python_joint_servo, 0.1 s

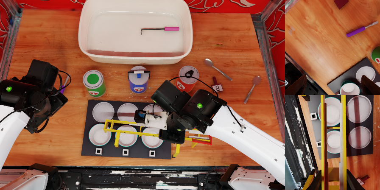R joints 52 83 73 -70 -9 -29, 154 -72 152, -1 22 -97, 99 -16 -5, 36. L joints -11 69 64 -78 -14 -61, 206 304 162, 16 22 -96, 77 -64 -1, 87. Camera -12 18 860, 38 -3 -93, 1 -100 3
right.servo_j([0.900, 1.448, 1.268, -1.229, -0.149, -0.503])
right.gripper.move(0.036)
left.servo_j([-0.198, 1.207, 1.113, -1.359, -0.251, -1.064])
left.gripper.move(0.087)

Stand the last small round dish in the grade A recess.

right.servo_j([0.963, 1.534, 1.317, -1.145, -0.131, -0.477])
right.gripper.move(0.000)
left.servo_j([-0.198, 1.204, 1.126, -1.367, -0.232, -1.048])
left.gripper.move(0.088)
